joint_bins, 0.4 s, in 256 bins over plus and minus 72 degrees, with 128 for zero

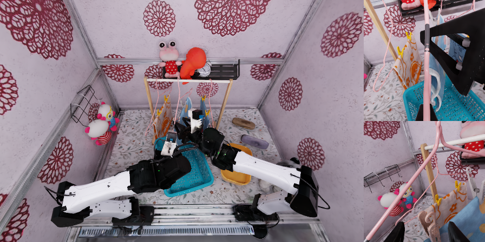R joints 57 83 67 16 17 15, 294 68 388, 77 64 1, 62 -74 -24, 50. L joints -74 63 69 -51 -63 -32, 207 110 347, 95 -7 -30, -12 -98 -17, 3. Camera -129 63 896, 64 0 -76, -1 -100 0

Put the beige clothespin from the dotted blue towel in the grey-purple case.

126 138 137 128 127 128 135 128 128 128 128 128 128 0
